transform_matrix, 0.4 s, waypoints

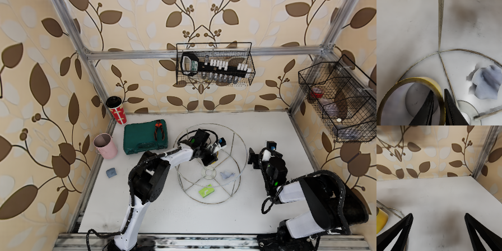R 359 -314 116, 96 -13 -23, -14 -99 -4, 93. L 391 -103 39, 17 -61 -78, -96 -27 1, 16. Camera -107 42 879, 66 -3 -75, -9 -100 -4
right matrix: 0.226 -0.141 0.964 0.359 -0.067 -0.989 -0.129 -0.314 0.972 -0.036 -0.233 0.116; gripper: 0.093
left matrix: 0.216 -0.962 0.165 0.391 -0.746 -0.272 -0.608 -0.103 0.630 0.008 -0.777 0.039; gripper: 0.016

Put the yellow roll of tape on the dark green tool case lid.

left matrix: 0.216 -0.963 0.163 0.390 -0.749 -0.271 -0.605 -0.098 0.627 0.009 -0.779 0.055; gripper: 0.010
